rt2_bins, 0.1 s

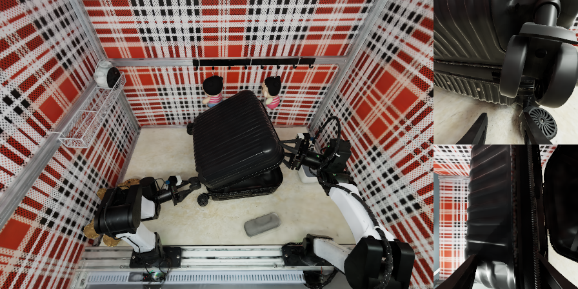R 309 -185 324, 47 88 -6, 0 -7 -100, 67. L 269 184 106, 43 -89 -15, -90 -43 -3, 38. Camera -121 55 878, 64 0 -77, -1 -100 -1

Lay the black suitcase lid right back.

0 128 132 134 126 130 128 86 128 133 128 131 130 135 139
